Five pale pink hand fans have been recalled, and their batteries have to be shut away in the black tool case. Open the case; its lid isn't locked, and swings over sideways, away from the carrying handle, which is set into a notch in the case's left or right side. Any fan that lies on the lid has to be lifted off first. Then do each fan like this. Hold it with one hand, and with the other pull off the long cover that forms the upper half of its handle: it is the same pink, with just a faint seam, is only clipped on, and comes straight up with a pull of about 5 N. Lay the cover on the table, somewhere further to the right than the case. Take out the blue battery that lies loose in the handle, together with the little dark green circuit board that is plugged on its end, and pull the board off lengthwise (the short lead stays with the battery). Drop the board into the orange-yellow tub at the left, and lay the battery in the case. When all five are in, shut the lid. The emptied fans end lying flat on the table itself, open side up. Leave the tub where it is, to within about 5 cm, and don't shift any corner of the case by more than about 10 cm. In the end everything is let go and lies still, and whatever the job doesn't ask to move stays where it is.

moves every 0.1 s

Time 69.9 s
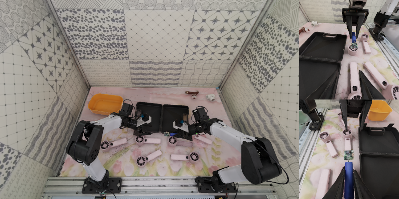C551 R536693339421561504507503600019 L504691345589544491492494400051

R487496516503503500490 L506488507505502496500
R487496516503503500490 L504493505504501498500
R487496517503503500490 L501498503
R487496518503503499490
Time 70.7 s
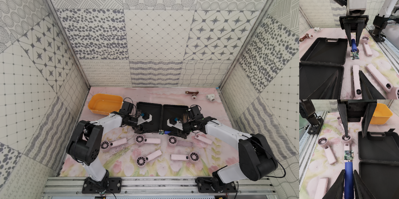C551 R528692341420560503507504600019 L505689347591541491491499400051

R491496517503503500490 L499502500
R492495517503503500490
R490495516504503499490
R490495515504502500490
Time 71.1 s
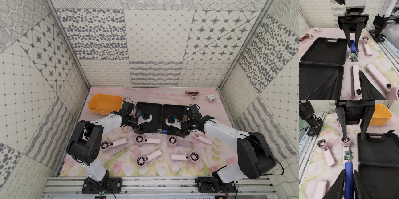C551 R525691342420560503507504600019 L505689347591541491491499400051

R490496515504503500490
R490496516504503500490
R492496516504503500490
R494496515504503500490
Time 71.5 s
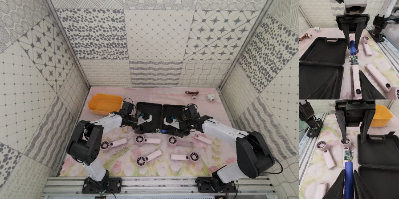C551 R523691343420560503507504600019 L505689347591541491491499400051

R497497515504503500490
R498498514504502499490
R498498513504502499490
R498498513504502499490
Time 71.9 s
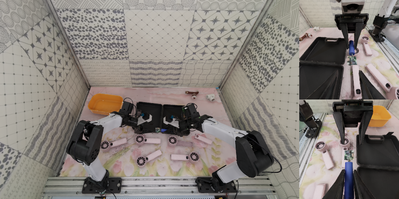C551 R523690344420560504508503600019 L505689347590542491491499400051

R499499510504502500490
R499499507
R499499504
hold
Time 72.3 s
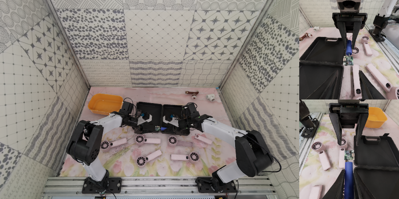C551 R522690346420560508509500600019 L505689347590542491491499400051

hold
hold
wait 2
L507501500
L513501499
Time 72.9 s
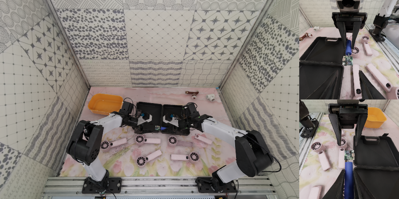C551 R522690347420560508510500600019 L505689347590542491491499400051

L517502500
L515501500
L512501501
L510501502
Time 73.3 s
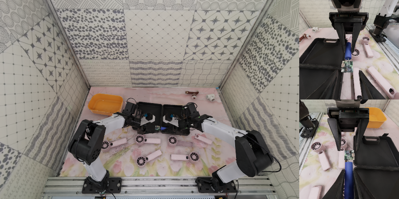C551 R522690347420560508510500600019 L509690346590542491490499401051

L511501501
L511501500
L511501500
L510500500
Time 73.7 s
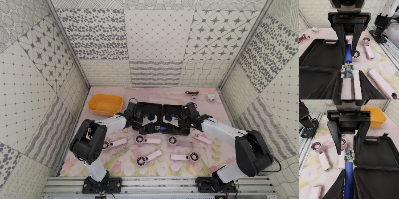C551 R522690347420560508510500600019 L512690346590542491490499400051

L507500500
L504500500
L503500500
L502500500
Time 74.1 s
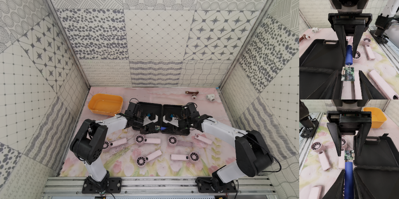C551 R522690347420560508510500600019 L513690347590542491491499400051

L502501499499499499461
L501501499499500499461
L500502498499500500479
L500501499499500500486
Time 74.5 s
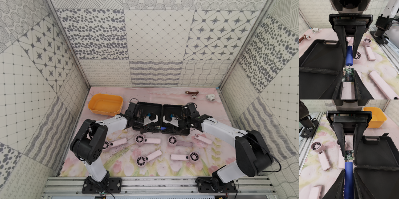C551 R522690347420560508510500600019 L513690347591542492491499400026

L500501499499500500486
L500501499499500500486
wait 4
R503502499499500499490 L498500499
R505504499498501497490 L496500499
R507505498498501497490 L492500500
R509507498497502496490 L488499501
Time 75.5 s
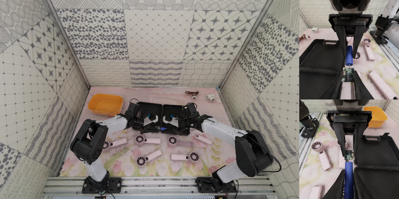C551 R523690346420560507510501600019 L513690346591541491491498400027

R510507499498502496490 L484498500
R512507499498502495490 L479498501
R513507499498502495490 L472497503
R515506500499502496490 L468496504
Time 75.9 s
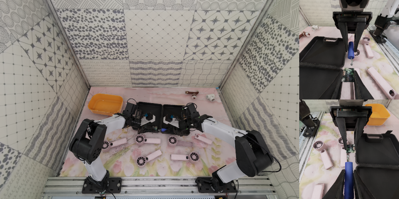C551 R524691345421561505510504599019 L508692347590542491492496400027

R508504510501502497490 L467493510502499501490
R502502519502502497490 L469490516503498500490
R495501529502501498490 L469487524504497500490
R491498537503502498490 L468489527503496501490
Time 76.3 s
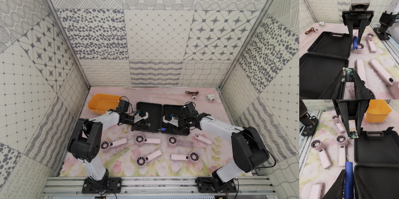C551 R523693348422563504510506599019 L498691354589545497499497400027

R490495540504502498490 L468493525501496501490
R490495540504502498490 L468494524500496502490
R490496539503502498490 L468494524500495502490
R491497539503502498490 L468494525500495502490
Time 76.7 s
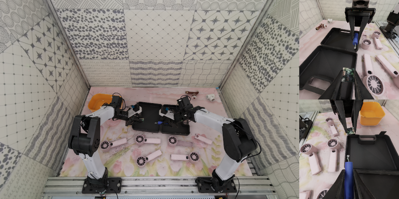C551 R518693359422563505510504599019 L488691363588547503506496400027

R491498538502503498490 L467495525500495503490
R492498538502503497490 L466496526500494504490
R491498538502503497490 L466497526500494504490
R492499538502503497490 L465497526500494505490
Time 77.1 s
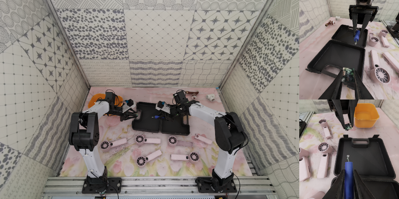C551 R514693370423563507511503599019 L478690372586549510514495401027

R492499537502503497490 L465497526500494505490
R492500537501503497490 L465497526500494505490
R492500537501503497490 L465498525499494505490
R492500536500503497490 L465498525499494505490
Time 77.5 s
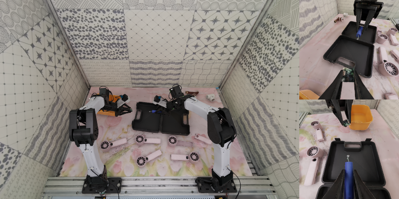C551 R509692381423563508512502599019 L468690382583553517522496403027

R492501535500503497490 L465498525499493505490
R493501535500503497490 L465498524499493505490
R493504534500503497490 L465498525499493505490
R493505534499503497490 L464498526498493504490
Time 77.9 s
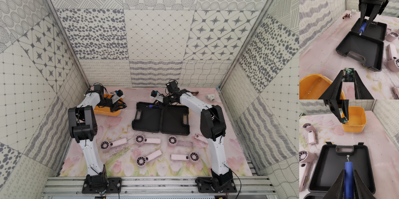C551 R505692392423563509512501599019 L458690392579556523530497405027

R494511532499503497490 L464499525498493504490
R494517530499503497490 L463499524497493504490
R498525524498504496490 L464500523497492504490
R499531520499504496490 L464501523497492504490
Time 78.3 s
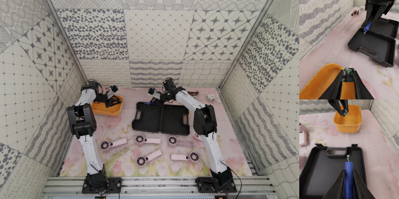C551 R501698400423564509513501599019 L447691402575559530537499407027

R502534514499503497490 L466508521497492504490
R502533511501503497490 L467514521496492504490
R502521511502503498490 L477513512496494503490
R503521510503503499490 L481516508497494503490
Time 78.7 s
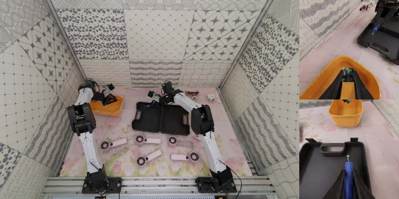C551 R501706401424565508514503599019 L440695408571562533544498410027

R503522509503502499490 L484515506498495503490
R503526507502502499490 L483516508499495503490
R503521508 L484516506499495502490
R503517508 L486516504499496502490
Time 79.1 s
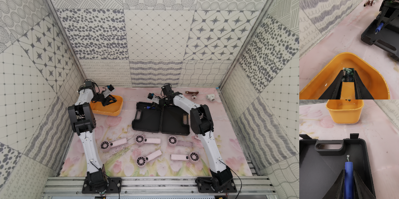C551 R501711401424565509514503599019 L437700410568564535547498412027

R503514508 L488514503499497501490
R504513507 L490513503
R504514506 L490514502
R504515505 L489512501
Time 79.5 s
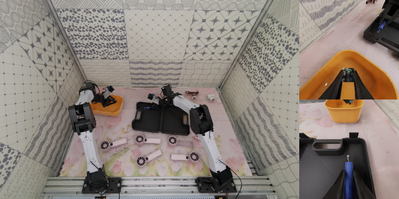C551 R501713402424564510514502599019 L436703411568564536548498412027

R504515505 L489510501
R504515505 L489509501
R505513505 L491508501
R504512505 L492506500
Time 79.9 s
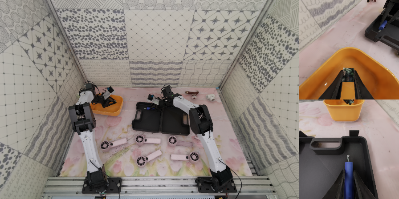C551 R501715402424564510514502599019 L435706412568564536549497413027

R504510505 L493504500
R504509505 L493502500
R504509505 L493502499
R504509505500502498514 L493502499500499501524
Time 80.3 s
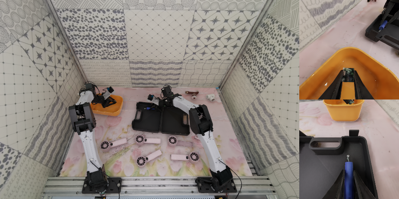C551 R501715402424564510514501599019 L435706412568564536549498413029

R504508504500502498512 L493502499500499501524
R504505504500502498509 L494502499500499501518
R503501504 L496502499
R502500502 L498502499
